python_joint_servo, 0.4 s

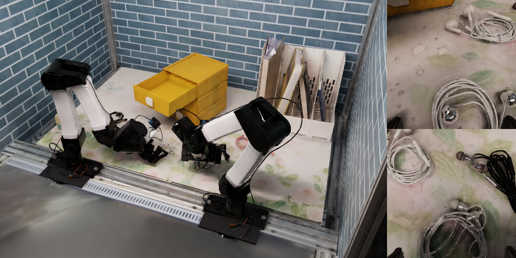R joints 66 68 25 -23 32 47, 175 -130 41, 62 11 -78, 20 -98 3, 89. L joints -71 89 14 32 -36 -24, 188 62 16, 75 -37 -55, -48 -88 -6, 89. Camera -777 -466 919, 75 29 -60, 36 -93 0
right.servo_j([1.158, 1.185, 0.439, -0.394, 0.555, 0.814])
right.gripper.move(0.089)
left.servo_j([-1.246, 1.551, 0.247, 0.557, -0.627, -0.422])
left.gripper.move(0.089)

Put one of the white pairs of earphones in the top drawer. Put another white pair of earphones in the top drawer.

right.servo_j([1.128, 1.321, 0.346, -0.136, 0.553, 0.815])
right.gripper.move(0.090)
left.servo_j([-1.197, 1.764, 0.264, 0.882, -0.533, -0.348])
left.gripper.move(0.090)
